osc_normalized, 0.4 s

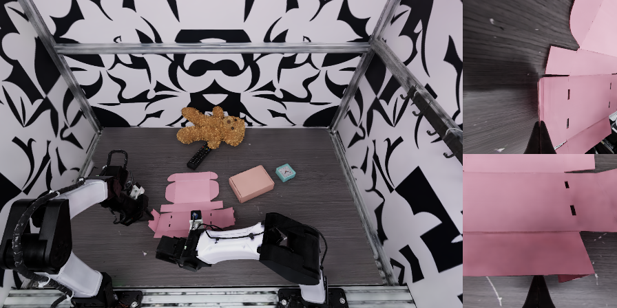R 165 40 50, 49 3 -87, 6 -100 1, 0. L 261 218 51, 2 -50 -87, 28 -83 48, 1. Camera -120 -52 878, 63 -2 -78, -1 -100 1

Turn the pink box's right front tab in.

[-0.002, 0.000, 0.002, 0.000, 0.000, 0.000, 1.00, -0.001, -0.003, 0.000, 0.000, 0.000, 0.000, 1.00]
